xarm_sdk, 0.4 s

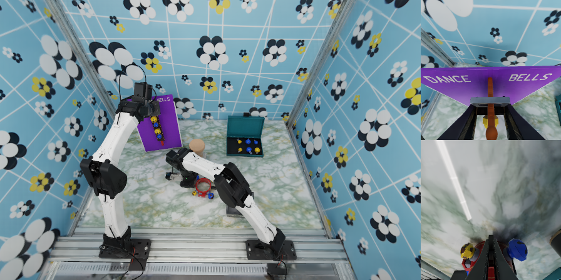R 281 46 28, -1 -8 -100, 99 -12 0, 8. L 553 239 301, 77 12 -63, 17 -99 1, 40. Camera -110 -53 880, 63 1 -78, 1 -100 0
right.set_servo_cartesian([280.9, 46.0, 28.3, 180.0, 4.6, 83.3])
right.set_gripper_position(71)
left.set_servo_cartesian([553.0, 239.5, 300.8, 178.9, -51.0, 10.6])
left.set_gripper_position(365)

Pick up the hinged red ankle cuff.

right.set_gripper_position(0)
left.set_servo_cartesian([561.1, 239.4, 289.0, 178.2, -50.3, 10.7])
left.set_gripper_position(0)
